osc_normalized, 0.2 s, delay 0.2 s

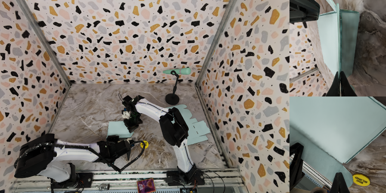R 247 4 86, -25 26 -93, 52 -78 -36, 0. L 212 94 67, 80 5 -60, -60 -2 -80, 1. Camera -142 -67 858, 66 -3 -75, -2 -100 1

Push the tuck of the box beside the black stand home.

[-0.008, -0.040, -0.017, 0.000, 0.000, 0.000, 0.99, 0.000, 0.000, 0.000, 0.000, 0.000, 0.000, 1.00]
